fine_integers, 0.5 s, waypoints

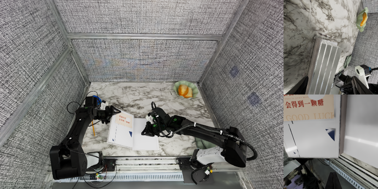R 145 28 149, -3 71 -70, -3 -70 -71, 0. L 264 205 169, 32 -73 -61, 25 -56 79, 70. Camera -141 52 868, 64 -2 -77, -2 -100 2
14455,2770,14898,-23474,180,505,0,26420,20478,16884,21869,4603,2257,7004

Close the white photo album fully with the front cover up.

14893,3789,17052,-22688,-158,51,0,27121,15390,20575,23833,6029,2194,7018
